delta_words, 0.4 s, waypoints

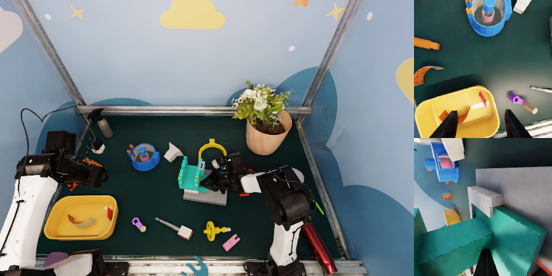R -18 850 442, -85 50 13, 50 86 -9, 0. L -372 667 376, 10 91 41, 97 1 -26, 55. Camera 898, 0 77 63, 100 0 0

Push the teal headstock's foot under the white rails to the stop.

R left 1 down 2 away 5 cw 1 tipright 1 L right 0 tipaway 0 open 1
